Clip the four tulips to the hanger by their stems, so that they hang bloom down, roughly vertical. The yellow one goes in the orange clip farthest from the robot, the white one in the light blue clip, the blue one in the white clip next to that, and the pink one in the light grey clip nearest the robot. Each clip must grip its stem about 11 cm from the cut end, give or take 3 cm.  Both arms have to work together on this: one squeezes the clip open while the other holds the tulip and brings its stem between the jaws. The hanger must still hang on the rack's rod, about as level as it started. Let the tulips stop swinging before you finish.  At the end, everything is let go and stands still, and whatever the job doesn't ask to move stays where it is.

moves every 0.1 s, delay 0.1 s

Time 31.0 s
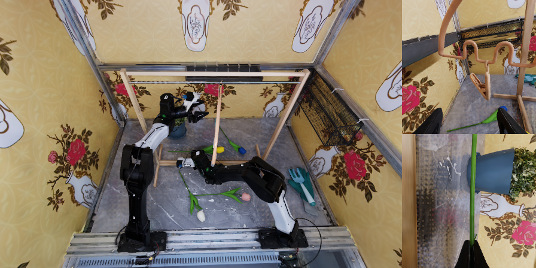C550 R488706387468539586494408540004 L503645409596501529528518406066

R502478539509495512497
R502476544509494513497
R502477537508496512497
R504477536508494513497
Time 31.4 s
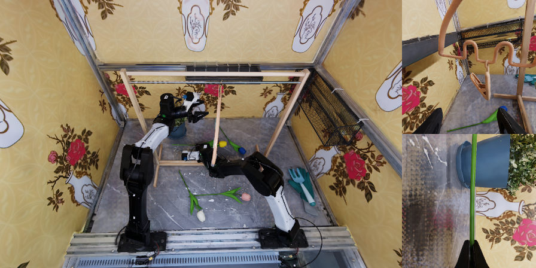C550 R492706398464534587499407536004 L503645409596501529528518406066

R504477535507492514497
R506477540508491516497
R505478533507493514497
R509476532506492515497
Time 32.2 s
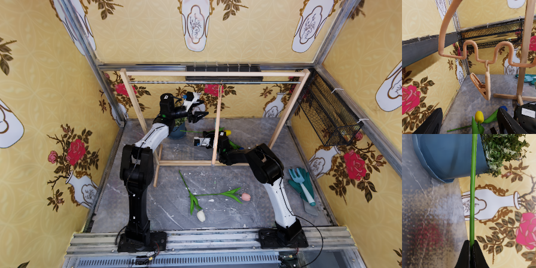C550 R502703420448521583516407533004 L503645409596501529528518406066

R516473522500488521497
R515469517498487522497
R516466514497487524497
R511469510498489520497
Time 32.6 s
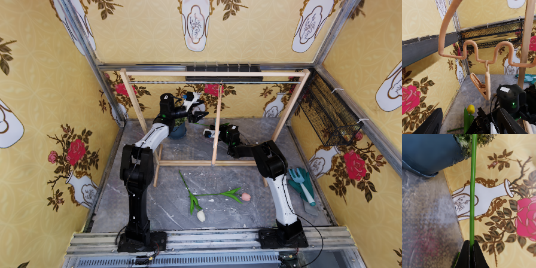C550 R512699428439513578530413538004 L503645409596501529528518406066

R516466509496491521497
R520463508493492522497
R514467506495493518497
R515457504495495520497
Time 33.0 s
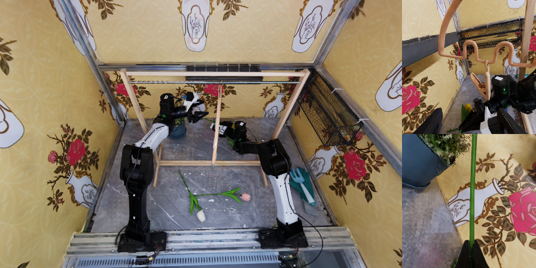C550 R518694431432507573543423547004 L503645409596501529528518406066

R515448501494496522497
R510451499496497519497
R510440494498498520497
R510430488499498522497
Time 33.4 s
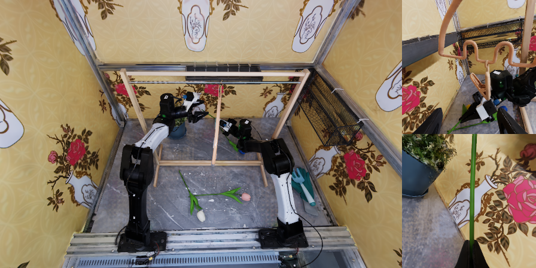C550 R522691432430504571553436556004 L503645409596501529528518406066

R505432474499494523497
R502440467499491521497
R500452468500490518497
R498464471501489513497
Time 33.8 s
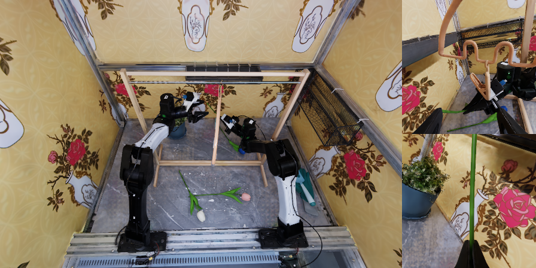C550 R522679424426494567561451563004 L503645409596501529528518406066

R498471475502490509497
R499473477503491507497
R500472480504492506497
R501470483505494505497
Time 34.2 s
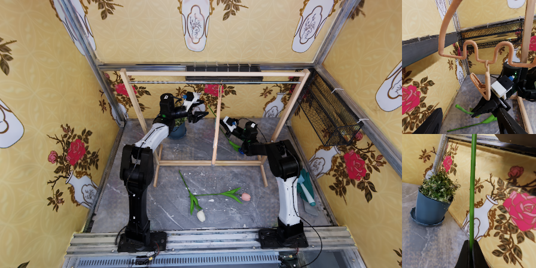C550 R521680418421492560557457570004 L503645409596501529528518406066

R501471485505495505497
R502472486505495505497
R502473487505495504497
R502474487504496504497
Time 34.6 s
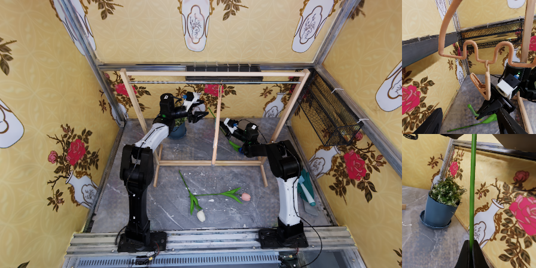C550 R520679415417491556554458573004 L503645409596501529528518406066

R503474490504497504497
R504474493505499503497
R504473495505500503497
R504474496505500503497
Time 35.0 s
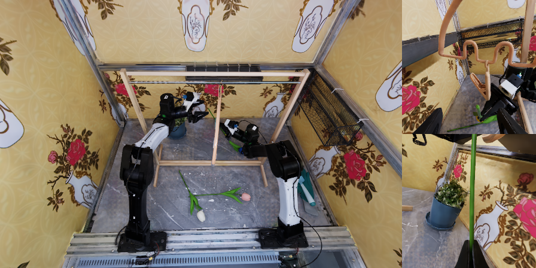C550 R520679413416490554553459575004 L503645409596501529528518406066

R504474497505500503497
R504474497505500503497
R504477498504500502497
R503485499503500501497
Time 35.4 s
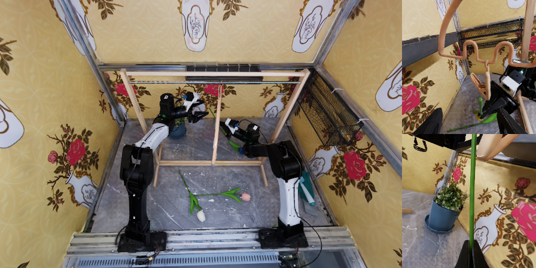C550 R520674412416487553553457573004 L503645409596501529528518406066

R502495500
R500503501
R499505501
R499504501
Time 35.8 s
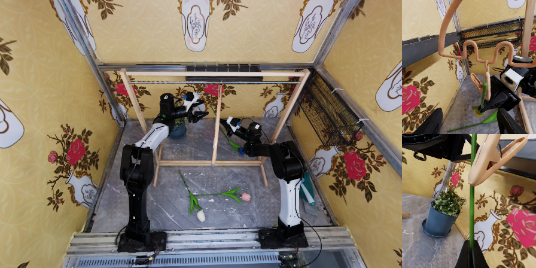C550 R521671412416485553553456572004 L503645409596501529528518406066

R499504501
R500504501
R500504501
R499504501
R499504501
R500504501
R500503501
R500503501
R500502501
R498502497498501500497 L510500500500505500500
R497502493496502501497 L521499500500510500500
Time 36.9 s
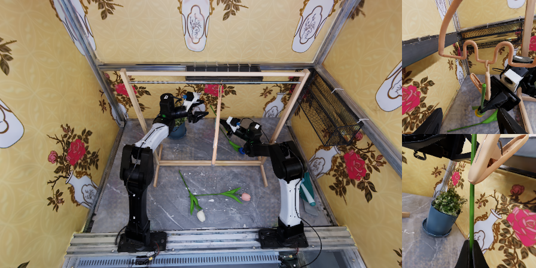C550 R521672412416486553553457573004 L503645409596500529528519406066

R497502493497502501497 L528500500499513500500
R500498495498502501497 L532506496497515501500
R499490497 L532511492495515501500
R498488496 L530511492494513501500
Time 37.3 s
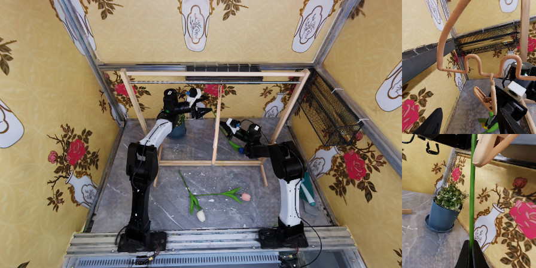C550 R521675411417489554554459574004 L510642411598498519519524405066

R498488496 L525511493493511501500
R498488496 L522510494493510502500
R498489497 L520510494493509502500
R498492498 L519510494493509502500
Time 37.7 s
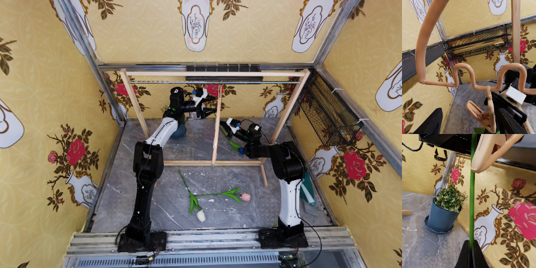C550 R521673411417488555555459573004 L516642411599498511511525404066

R499498499 L519512494493508502500
L519513495492508502500
L514513495492506502486
L510513495492505502486
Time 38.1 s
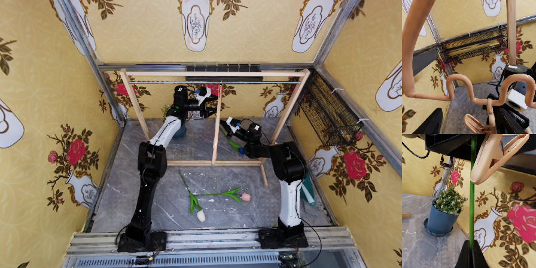C550 R521672411418487555555459573004 L520641411600498505506525403062

L507512495492504502492
L506511497493503502500
L505510497494503502500
L505511497494502501500
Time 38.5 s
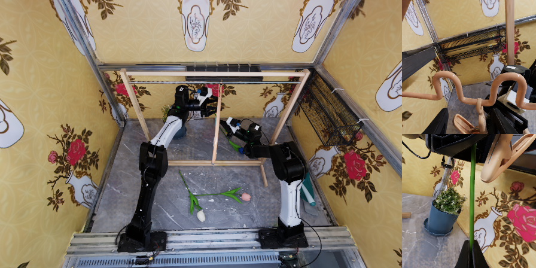C550 R521672411418487555555459573004 L521642410600498504504524403052

L505510496494502501492
L504509497496502501492
L503507496497501501486
L500506497498500501490
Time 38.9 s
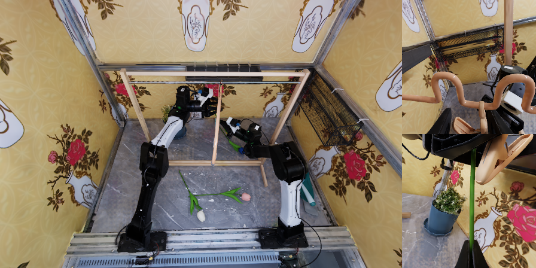C550 R521672411418487555555459573004 L522643409600499502502520402042

R498500500 L498505496499500500484
R496500500 L495501495500499500485
R494500501 L490501498499497500480
R492500502 L487499502498495501481
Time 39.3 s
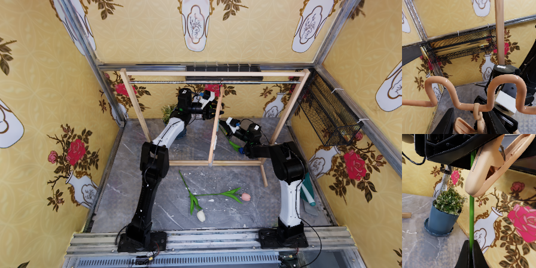C550 R520672410417487555555459573004 L524645405600499496496521402035

R491500503 L484501506497494501485
R492501505 L483504509496494501500
R495500506 L485504509497494501500
R498500506 L488503509498495501500
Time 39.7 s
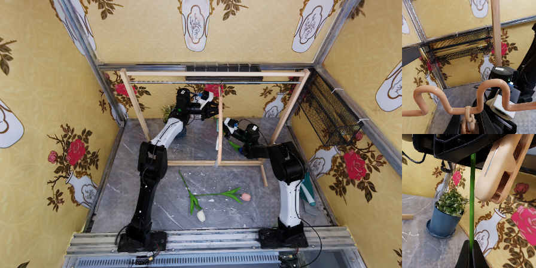C550 R517672409417487554554460574004 L522644404600499496496521402020

R499501507 L490503508498495501500
R499501506 L491503508498495501500
R499501506 L491503508498495501500
R499502505 L491503508498495501500
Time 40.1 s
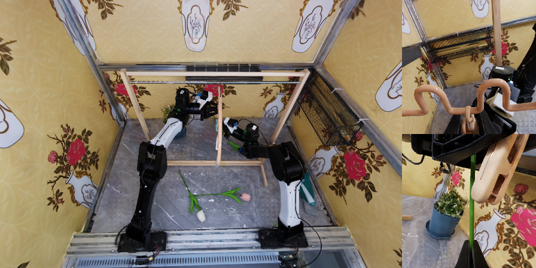C550 R517671410417486555555460573004 L521644404600499496496520402020

R499505504 L492503507498495501500
R500508502 L495503506498496500500
R500508501 L498503506499497500500
R500504500 L500503505
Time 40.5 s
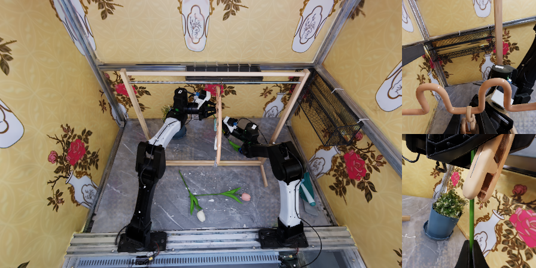C550 R517671411418486555555459573004 L519644405600499498498519402020

L501503505
L501503504
L501503504
L500503503
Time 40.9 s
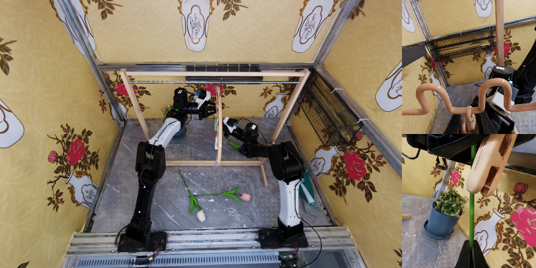C550 R517672411418487555555459573004 L519644405600499499499520402020

L500504502
L500504502
L500504502
L500504501
L500504501
L500504501
L500504501
L501503501
L500503501
R501497500 L500503501
R502494499 L501503501
R502489499 L500503501
R502485498 L500503501
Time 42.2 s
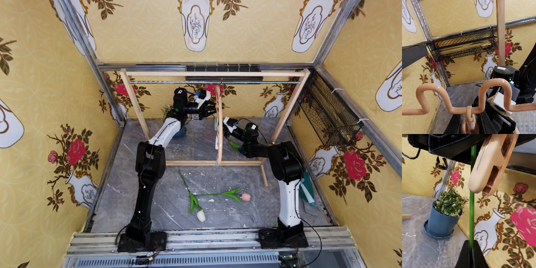C550 R517672411418487555555459573004 L519644406600499500500520402020

R502481495496500500497 L500503501
R502476493493500500497 L500503501
R502472491490500501497 L500503501
R502474491487500501497 L500503501
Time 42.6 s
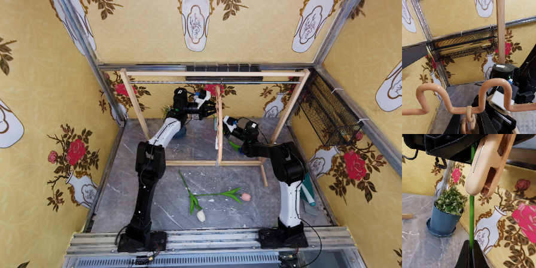C550 R517671411417491556555462575004 L519644406600499500500520402020

R501485493489500501497 L501503501
R501492495492500501497 L500503501
R502495498495501501497 L501503500
R502495498496501501497 L501503500
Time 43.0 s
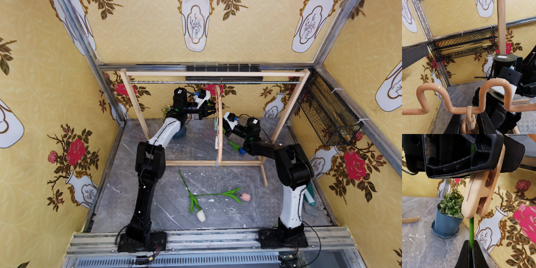C550 R517667409417495556554467577004 L519644406600499500501520402020

R502495498496501501497 L501503500
R502495498496501501497 L501503500
R502495499497501501497 L501503499
R502495500 L502503499
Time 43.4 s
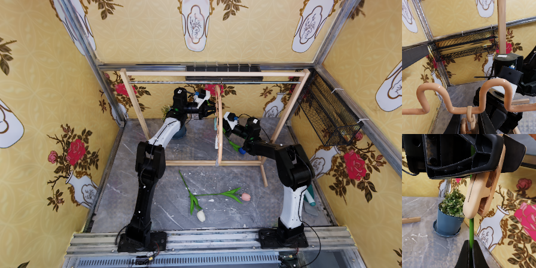C550 R517666408417497556554470579004 L519644406600499501501520402020

R502495501 L502503499
R502495501 L502503499
R502495502 L502503498
R502496502 L502504498
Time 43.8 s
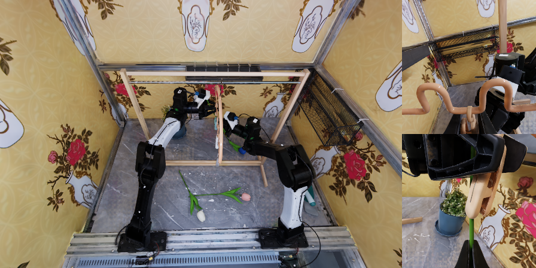C550 R517666408417497556554471579004 L519643406600499501501520402020

R502496501 L502504498
R501496501 L502504498
R501496501 L502504498
R501496501 L502504498
R501496501 L502504497
R500496500 L502504497
R500496500 L502504497
R500497500 L502504497
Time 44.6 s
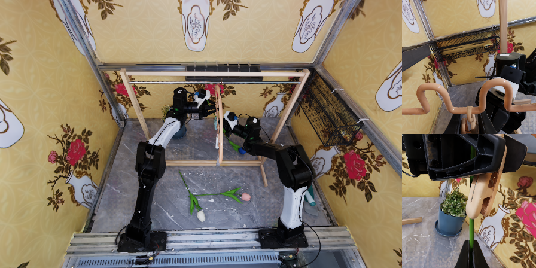C550 R517666408417497556554471579004 L519643407600498502502520402020

R500497500 L502504497
R500497500 L502504497
L502504497
L502504497
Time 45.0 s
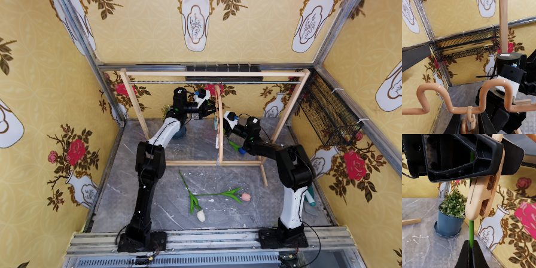C550 R517665408418496557555471578004 L519643407600498502502520402020

L502504497
L502504497
L502504497
L502504497
R500500500502499500497 L502504497
R501499500503499500497 L502504497
R502499500504499500497 L502504497
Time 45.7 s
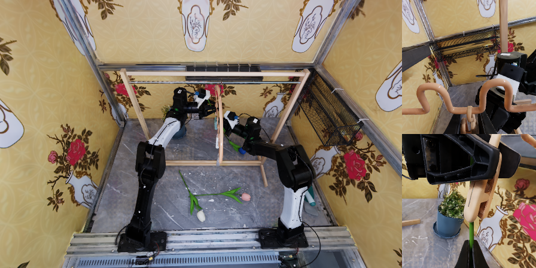C550 R517665408418495557556470578004 L519643407600498502502520402020

R502501501504499499497 L502504497
R502503501503499499497 L502504497
R501505501 L502504497
R501507501 L502504497
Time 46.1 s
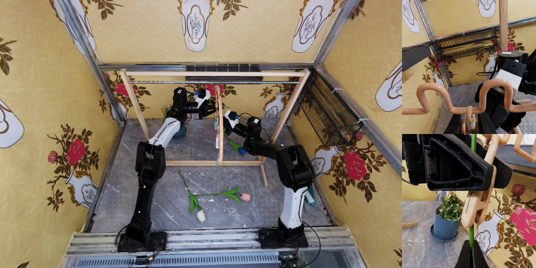C550 R517663408418492557556468576004 L519643407600498502502520402020

R500508501 L502504497
R500509501 L502504497
R500509500 L502504497
R499509500 L502504497
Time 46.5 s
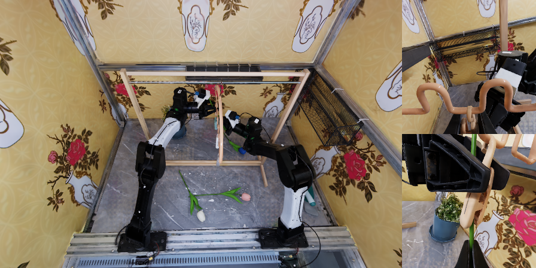C550 R518662409418492557557467576004 L519643407600498502502520402020

R499508500 L502504497
R499508500 L502504497
R499508501 L502504497
R499507501 L502504497
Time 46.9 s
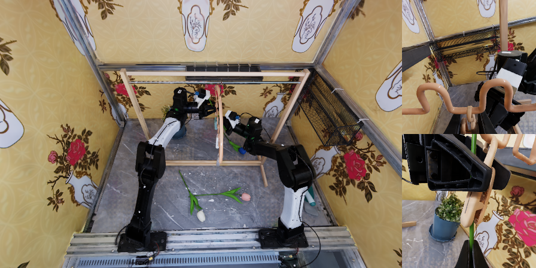C550 R518662409418492557556466576004 L519643407600498502502520402020

R499506501 L502504497
R500503500 L502504497
L502504497
L502504497
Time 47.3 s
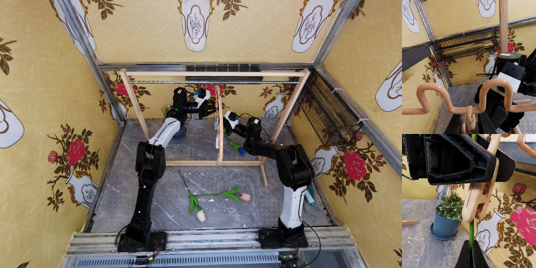C550 R518664409418493556555467576004 L519643407600498502502520402020

L502504497
R501499500 L502504497
R501498500 L502504497
R501498500 L502504497
R501498500 L502504497
R501499498494500500497 L502504498
R501499496489500500497 L502504499
R501498494486500500497 L502504500499502501540
R501493492486500501497 L502504502499502501540
R502488494490501501497 L501499499501503500527
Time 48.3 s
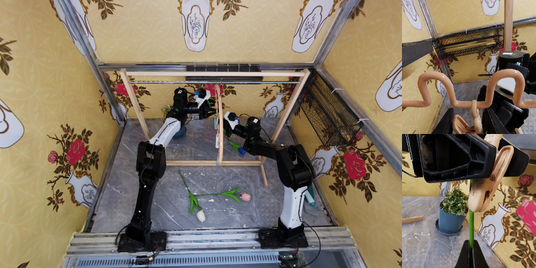C550 R518667408417499555554473580004 L519648410600500504504515401048

R502488496494501501497 L502476490507505498507
R499485495 L495457482513504496500
R499481495 L487450480515503496500
R499479495 L480450478516501496500
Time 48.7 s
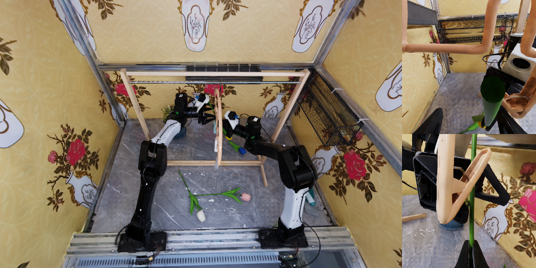C550 R519669408418504557555479581004 L517659414600504507507504400065

R498478495502500502497 L475444477517500496500
R498480495502500502497 L484432475521502495500
R499487498 L494424474524504494500
R500496500 L502425473524506494500
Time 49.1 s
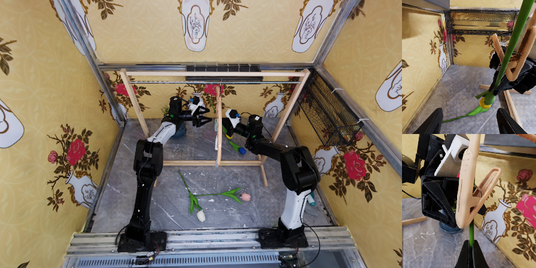C550 R519664407418502557555479581004 L509664415599507514514498401065

R499502501 L504430472522507495500
R499502501 L505434472521507495500
R499502502 L505435472521507495500
R499501501 L499438474520506495500
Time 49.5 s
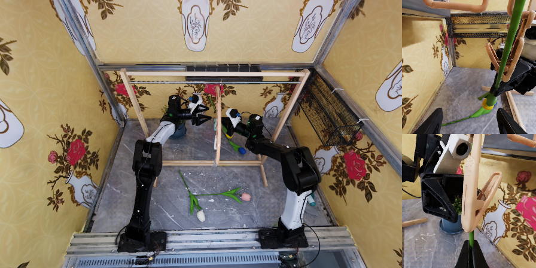C550 R519664407418502557555479581004 L509660415599505514514503401065

R500502501 L494448477517503496500
R500503501 L490465484511500498500
R500503501 L488480490507498499500
R500503501 L489487494505498499500
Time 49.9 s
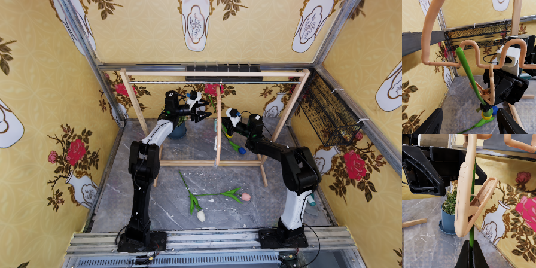C550 R519663407418502557555479581004 L508649410599501513512514402065

R500503501 L487487496505497499500
R500503501 L486483497505496499500
R500503501 L486478496506495499500
R500503501 L488476496507496499500
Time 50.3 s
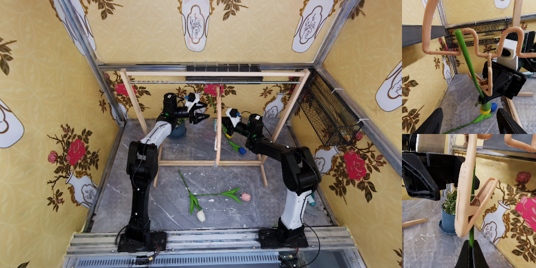C550 R519663407418502557555479581004 L505651410599502514514512402065

R500503501 L491477496507497498500
R500503501 L493480497506498499500
R500503501 L495483498505498499500
R500503501 L496483498505498499500
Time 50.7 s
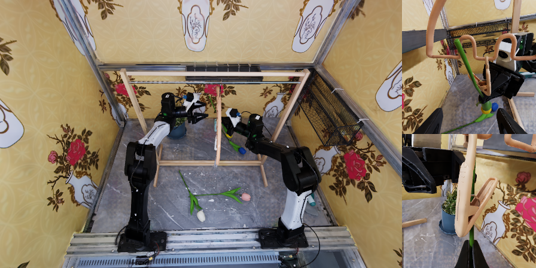C550 R519663407418502557555479581004 L504650409599501515515515402065

R500502501 L495483498504498499500
L495483498504498499500
L496484498504498499500
L497488498503499499500
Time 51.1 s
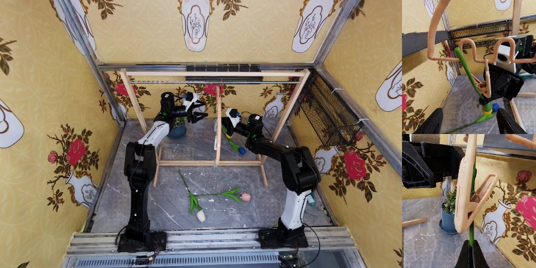C550 R519664407418502557555479581004 L503648409599501516516516403065

L499494499
hold
L500504501
L500504501
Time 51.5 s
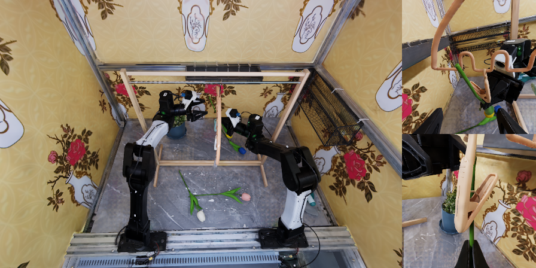C550 R519664407418502557555479581004 L503644408599499517517519403065

L500504501
L500503501
L500503501
L500503501
L500503501
L501502501
L501502501
R500501502 L500502501
R500502504502500500497 L500502501
R500502505 L501502501
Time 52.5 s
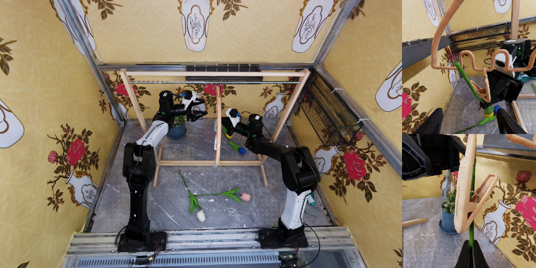C550 R519664408418502557555479581004 L503645408599499517517519403065

R500502506 L501502501
R500502506505499500497 L501502501
R500502506507498500497 L500502501
R500507504510497500497 L500502501
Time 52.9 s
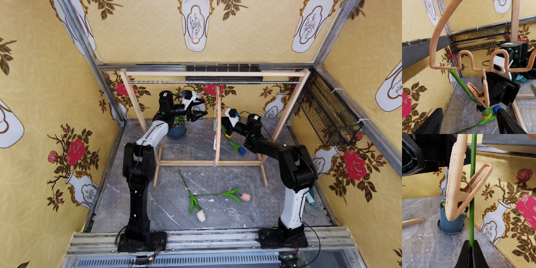C550 R518666410418501557555479580004 L503645408599499517517519403065

R502509504511497500497 L500502501
R502504501510498500497 L501502501
R503502501510498500497
R503499500511497500497
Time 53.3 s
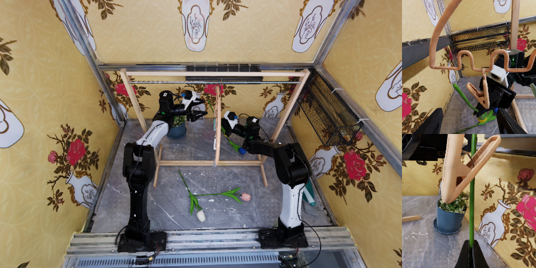C550 R518670412417498556554473580004 L503645408599499517517519403065

R503502500510497500497
R503506501509497500497
R503505501509498500497
R503503500510498500497
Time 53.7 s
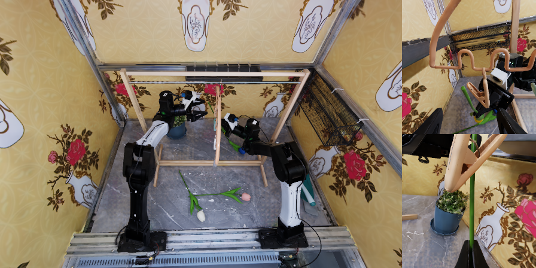C550 R518672412416494554553468578004 L503645408599500517517518403065

R503500500509498500497
R503497499507498500497
R503496499505499500497
R503496498504499500497
